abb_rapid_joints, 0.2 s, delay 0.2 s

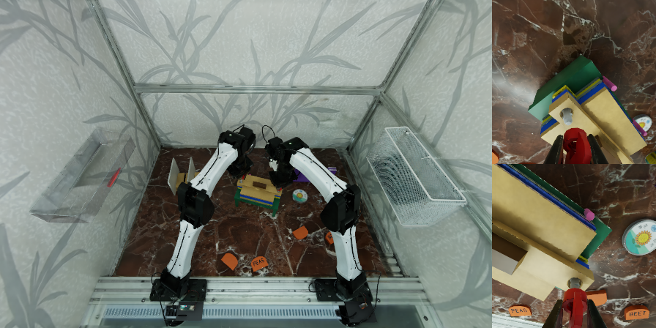R joints 32 125 126 -90 1 13, 357 -88 164, 2 0 -100, 30 -95 0, 21. L joints -28 132 140 -88 0 -65, 408 76 176, 13 -9 -99, 59 -80 15, 21. Camera -115 62 886, 64 -1 -77, 0 -100 1
T_ROB_R: MoveAbsJ [31.6,125.3,126.4,-90.2,1.0,13.3], vmax, fine, tool0;
T_ROB_R: g_MoveTo 20.8;
T_ROB_L: MoveAbsJ [-27.5,131.7,139.9,-88.4,0.0,-65.1], vmax, fine, tool0;
T_ROB_L: g_MoveTo 20.7;

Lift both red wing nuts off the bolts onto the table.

T_ROB_R: MoveAbsJ [31.5,124.6,126.8,-89.9,0.7,13.2], vmax, fine, tool0;
T_ROB_R: g_MoveTo 0.0;
T_ROB_L: MoveAbsJ [-27.7,133.6,142.4,-90.4,-1.5,-65.3], vmax, fine, tool0;
T_ROB_L: g_MoveTo 0.3;
